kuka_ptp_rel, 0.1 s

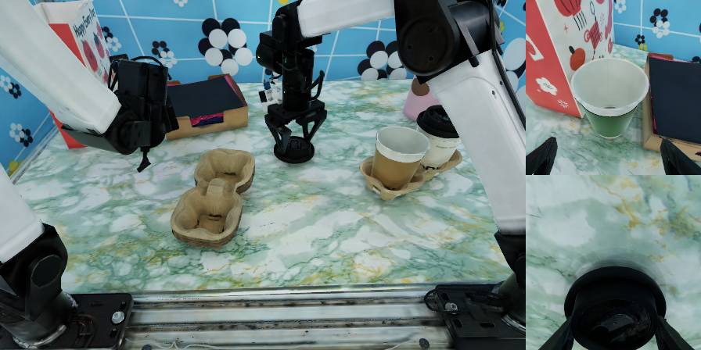R joints 35 137 115 -70 0 0, 376 -48 34, -3 -2 -100, 56 -83 0, 69. L joints -21 94 29 37 -44 -21, 384 283 100, 83 42 -35, 45 -89 0, 90. Camera -183 27 427, 75 0 -66, -2 -100 -1

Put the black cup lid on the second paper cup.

R: PTP_REL {A1 -0.20, A2 -1.62, A3 1.79, A4 -2.65, A5 -0.07, A6 -0.21}
R: GRIP(63.9)
L: GRIP(88.7)
